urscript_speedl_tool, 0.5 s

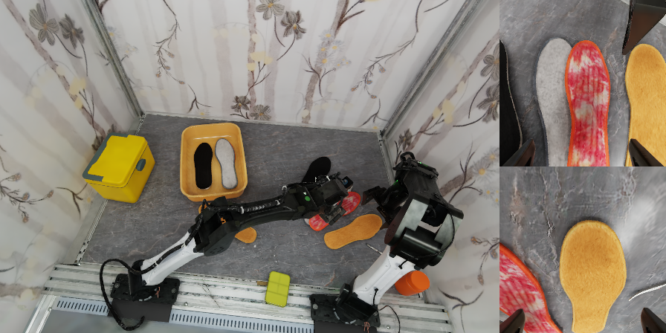R 444 826 373, -13 99 -6, 40 0 -92, 95. L 295 803 401, 58 73 37, 56 -2 -83, 78. Camera 892, 2 82 57, 100 -2 0

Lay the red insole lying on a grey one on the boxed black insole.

speedl(in_tool([-0.002, -0.001, 0.000, 0.00, 0.00, -0.01]), a=5) # right
rq_move(2) # right
speedl(in_tool([0.000, -0.002, -0.002, 0.00, 0.00, 0.00]), a=5) # left
rq_move(52) # left
